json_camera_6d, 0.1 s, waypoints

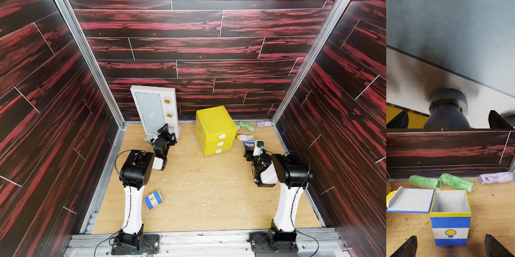R 370 116 986, 3 -63 78, 100 3 -1, 68. L -145 9 985, 15 -74 66, -40 -65 -64, 83. Camera 882, 1 -66 -75
{"right": {"position": [0.370, 0.116, 0.986], "rotation": [0.020, -0.778, -0.628, 0.999, 0.034, -0.010], "gripper": 0.068}, "left": {"position": [-0.145, 0.009, 0.985], "rotation": [-0.904, 0.167, 0.392, -0.400, -0.652, -0.644], "gripper": 0.083}}

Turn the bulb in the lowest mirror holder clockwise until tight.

{"right": {"position": [0.370, 0.116, 0.986], "rotation": [0.015, -0.781, -0.624, 0.999, 0.030, -0.013], "gripper": 0.068}, "left": {"position": [-0.145, 0.009, 0.985], "rotation": [-0.906, 0.165, 0.391, -0.397, -0.652, -0.645], "gripper": 0.042}}
